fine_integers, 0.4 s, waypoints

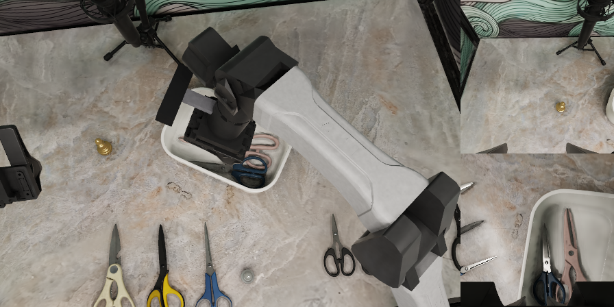R 351 -27 115, -2 32 -95, 91 -39 -16, 26. L 336 302 215, 74 1 -67, 0 -100 -1, 74. Camera 139 6 735, 33 -5 -94, -14 -99 0
35052,-2677,11527,-23922,-15365,-2271,2563,33576,30222,21514,-28601,87,-12745,7390

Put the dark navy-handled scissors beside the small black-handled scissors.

36177,-2203,1869,-23999,-15400,-978,2540,33576,30219,21503,-28606,94,-12738,7390
